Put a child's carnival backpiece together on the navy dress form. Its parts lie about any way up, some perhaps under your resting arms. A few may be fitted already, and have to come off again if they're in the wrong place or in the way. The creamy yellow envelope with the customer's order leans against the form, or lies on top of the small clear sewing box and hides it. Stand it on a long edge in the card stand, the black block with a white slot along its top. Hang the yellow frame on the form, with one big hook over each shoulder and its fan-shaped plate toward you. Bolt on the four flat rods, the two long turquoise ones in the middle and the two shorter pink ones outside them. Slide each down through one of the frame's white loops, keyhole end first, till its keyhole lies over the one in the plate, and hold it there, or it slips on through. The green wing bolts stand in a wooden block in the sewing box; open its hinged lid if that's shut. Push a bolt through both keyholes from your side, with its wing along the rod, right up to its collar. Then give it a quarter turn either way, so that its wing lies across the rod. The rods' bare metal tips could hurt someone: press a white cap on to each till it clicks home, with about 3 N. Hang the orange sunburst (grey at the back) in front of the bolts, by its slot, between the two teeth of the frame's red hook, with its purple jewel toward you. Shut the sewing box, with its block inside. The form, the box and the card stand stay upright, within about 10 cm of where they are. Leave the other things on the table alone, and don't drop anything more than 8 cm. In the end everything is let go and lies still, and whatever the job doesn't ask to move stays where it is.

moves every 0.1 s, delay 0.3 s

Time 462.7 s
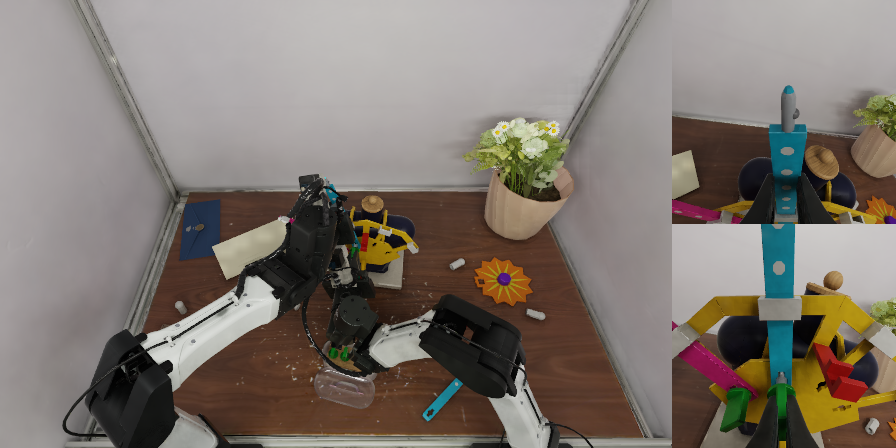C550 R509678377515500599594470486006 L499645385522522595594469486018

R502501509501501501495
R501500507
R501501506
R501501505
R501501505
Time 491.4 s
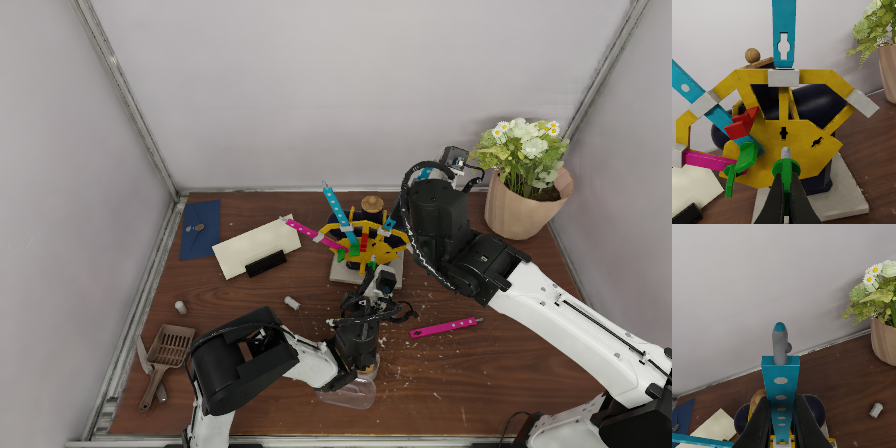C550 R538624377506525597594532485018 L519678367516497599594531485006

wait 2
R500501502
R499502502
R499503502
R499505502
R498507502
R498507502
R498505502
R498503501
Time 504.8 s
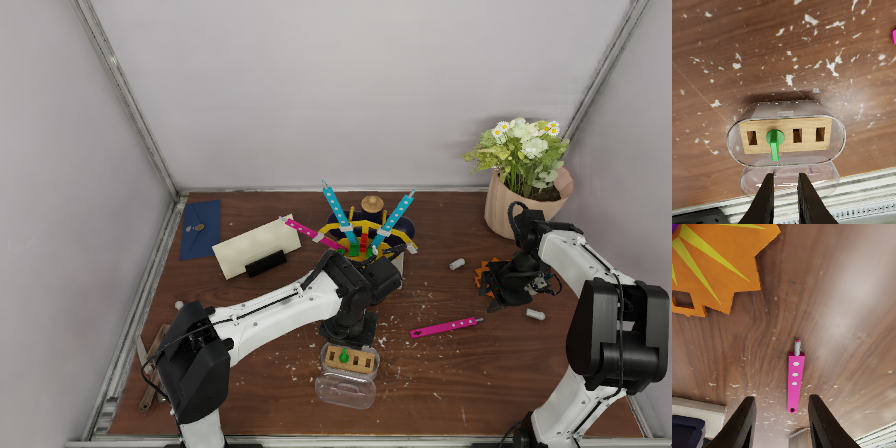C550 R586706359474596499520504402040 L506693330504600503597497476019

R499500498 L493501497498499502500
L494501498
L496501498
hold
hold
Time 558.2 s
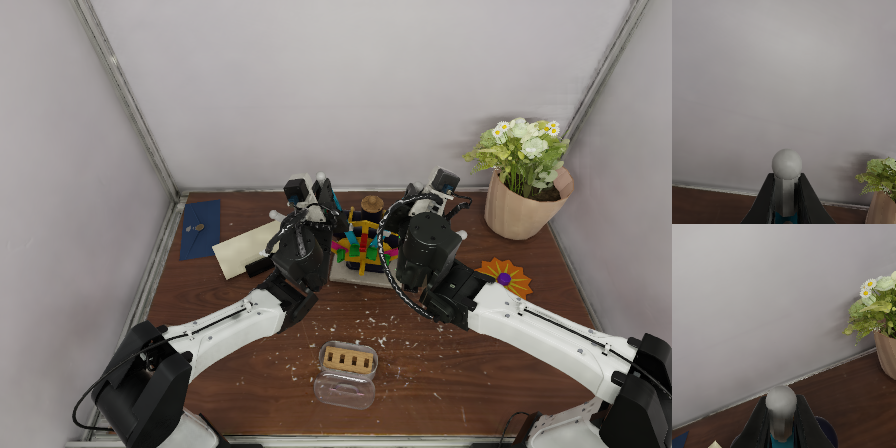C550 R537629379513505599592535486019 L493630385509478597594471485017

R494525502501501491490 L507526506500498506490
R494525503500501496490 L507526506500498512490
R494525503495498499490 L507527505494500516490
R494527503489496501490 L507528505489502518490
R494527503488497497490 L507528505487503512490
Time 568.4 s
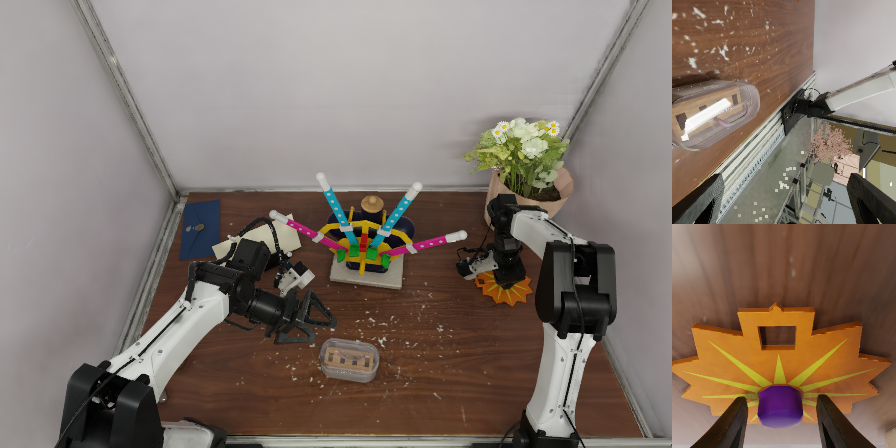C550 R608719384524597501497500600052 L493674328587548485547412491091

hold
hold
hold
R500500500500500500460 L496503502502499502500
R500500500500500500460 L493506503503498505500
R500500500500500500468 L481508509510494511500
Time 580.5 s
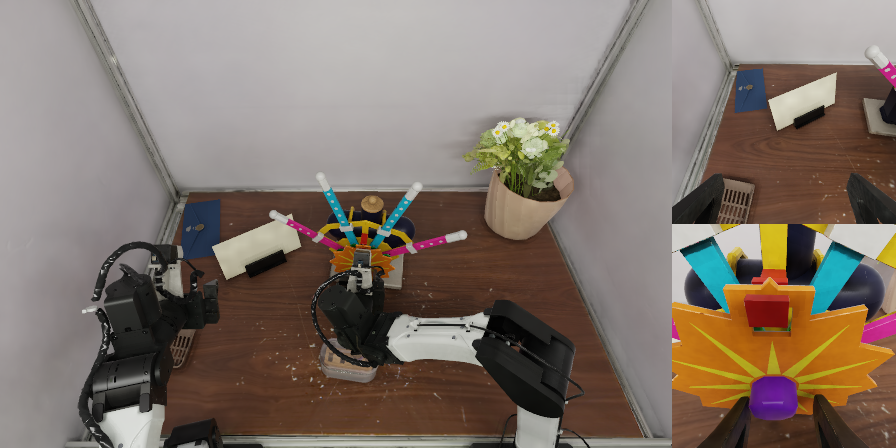C550 R514687371514530594599498485047 L431655343499550587600500501091

R498490470
R496486472501500501500
R498481479
R504481490503502502500
R506485495502502501500
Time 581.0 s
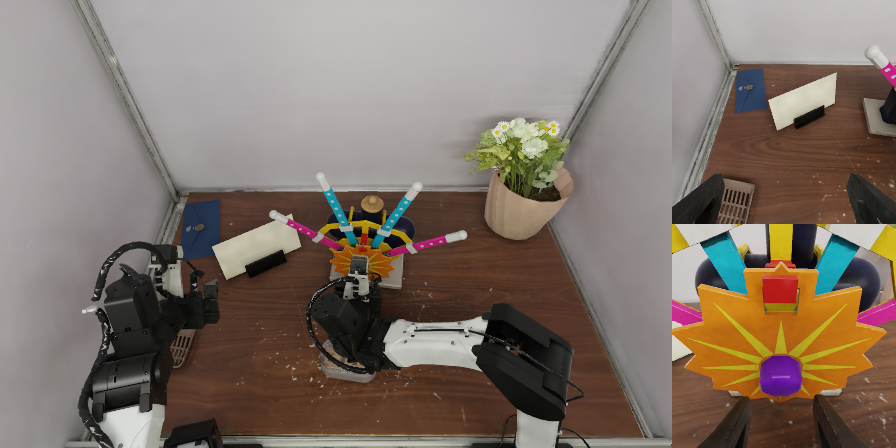C550 R513687367515531594599499485047 L431655343499550587600500501091

R506487496
R505488496
R505488496
R505488496
R504489497
R503494498
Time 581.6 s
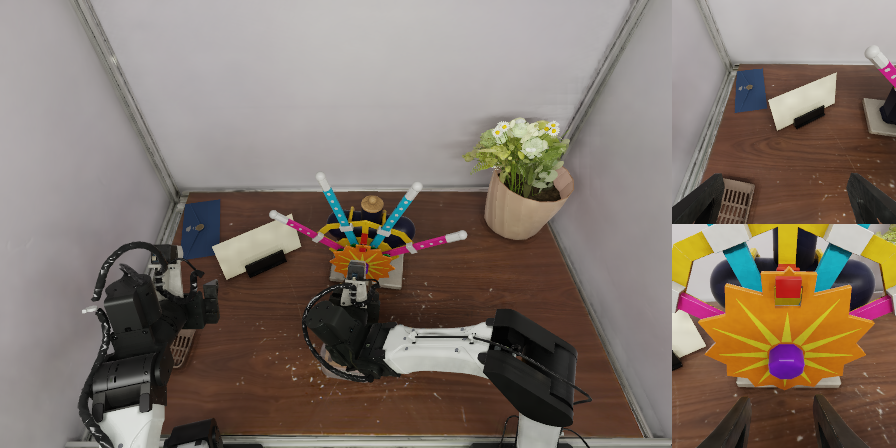C550 R511685362514530594599499486047 L431655343499550587600500501091

R502499499
R501502500
hold
hold
hold
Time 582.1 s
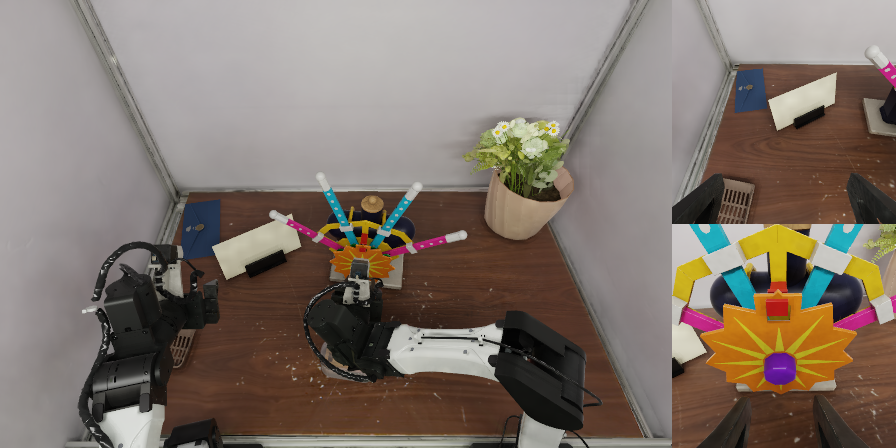C550 R512682362514529595599501485047 L431655343499550587600500501091

hold
hold
hold
hold
hold
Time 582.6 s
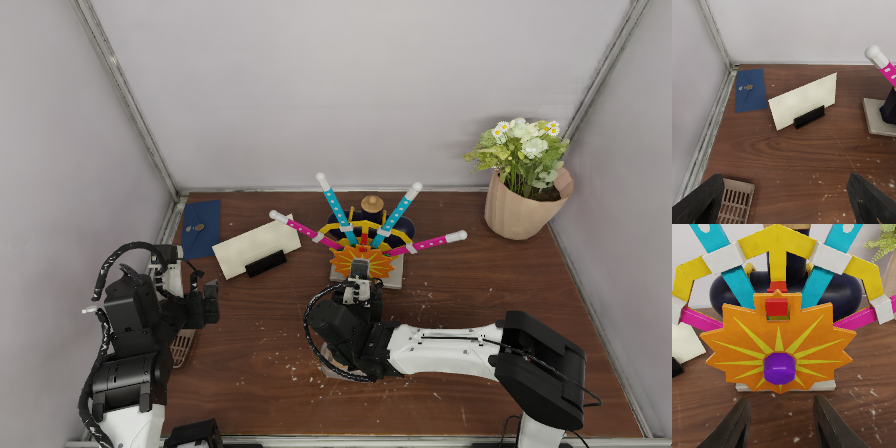C550 R512682362515529595599501485047 L431655343499550587600500501091

hold
hold
hold
hold
hold
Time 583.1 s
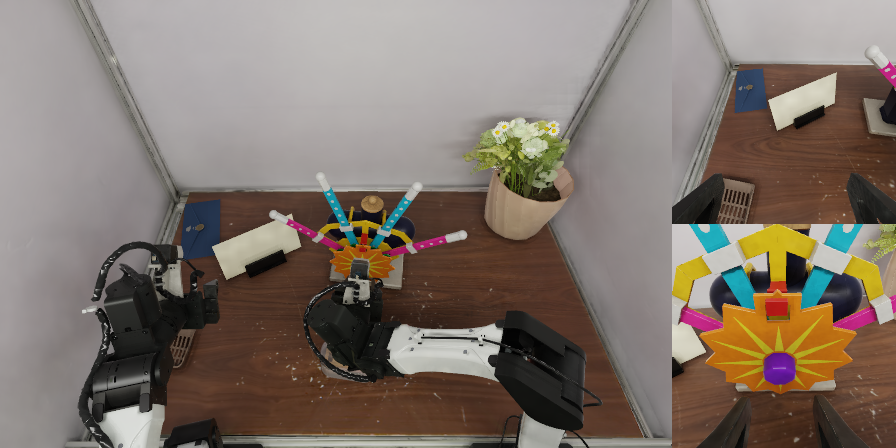C550 R512682362515529595599501485047 L431655343499550587600500501091

hold
hold
hold
hold
hold
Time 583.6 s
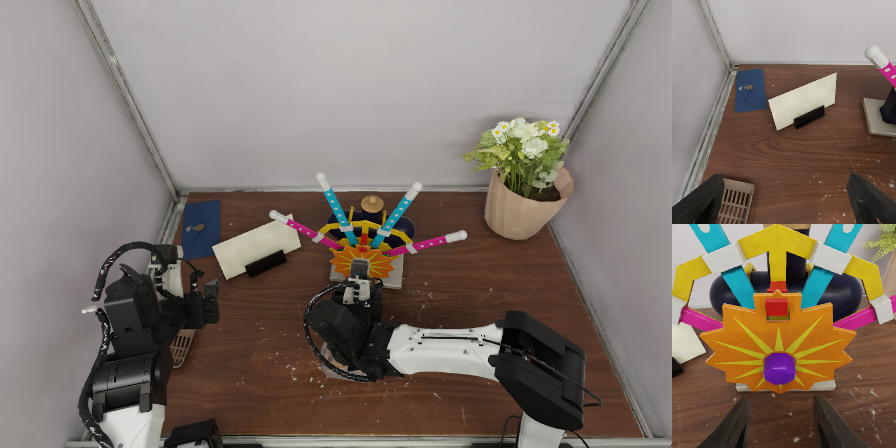C550 R512682362515529595599501485047 L431655343499550587600500501091

done
